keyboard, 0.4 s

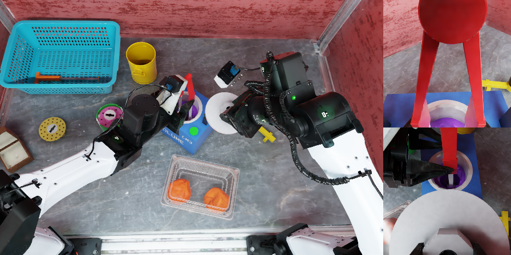R 121 563 285, -46 80 39, 65 0 76, 36. L 16 655 366, 60 33 73, 77 -1 -63, 43. Camera 851, 5 92 39, 100 -6 0

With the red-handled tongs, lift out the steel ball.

R> x10 L> x6
